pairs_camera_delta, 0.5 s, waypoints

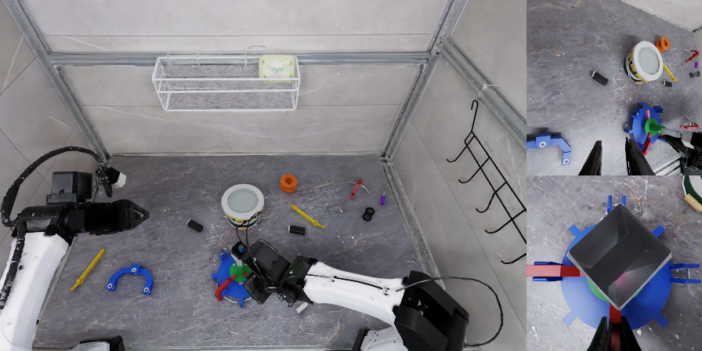R -26 285 817, -40 29 87, 66 -57 49, 10. L -310 102 752, 41 8 91, 89 -24 -38, 20. Camera 885, 0 -65 -76

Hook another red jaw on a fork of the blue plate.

R: position x=+7 y=+5 z=-4 rotation rx=+0.1 ry=+0.2 rz=-0.1 grip=-10 | L: grip=+1
